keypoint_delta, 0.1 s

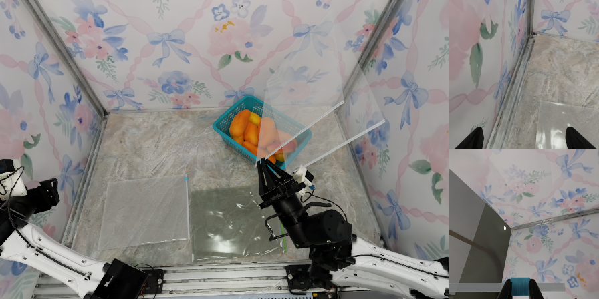R 89 498 285, -46 -28 84, -45 89 6, 14. L -504 599 279, -24 53 81, 96 -1 28, 75. Camera 918, -1 84 55, 100 1 0

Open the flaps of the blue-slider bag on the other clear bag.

R505491497519497505526469504 L500500500504500501496500499
